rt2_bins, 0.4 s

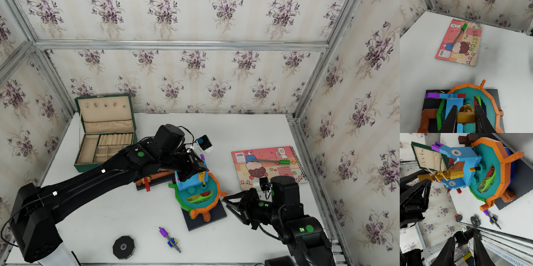R 178 -160 204, 44 74 -52, -37 -38 -85, 22. L 299 -80 218, 28 -72 -64, -94 -35 -1, 20. Camera -113 -62 867, 65 -1 -76, 0 -100 2

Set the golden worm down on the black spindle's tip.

0 128 128 128 128 128 128 191 128 128 127 128 128 128 255
